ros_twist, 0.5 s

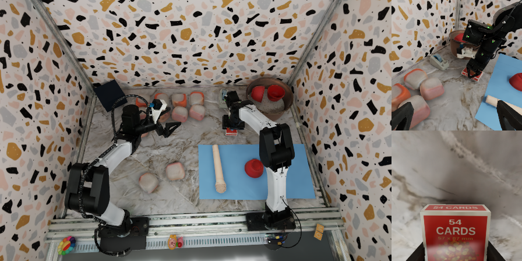R 451 -191 34, 20 -1 -98, -7 -100 0, 58. L 403 91 221, 45 -87 -21, -87 -48 13, 93. Camera -89 21 978, 49 -3 -87, -4 -100 1

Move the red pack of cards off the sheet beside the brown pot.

right_twist: {linear: {x: 0.000, y: 0.000, z: -0.012}, angular: {x: 0.00, y: 0.00, z: 0.00}}
right_gripper: {position: 0.052}
left_twist: {linear: {x: 0.004, y: -0.065, z: 0.041}, angular: {x: -0.24, y: -0.24, z: -0.21}}
left_gripper: {position: 0.094}
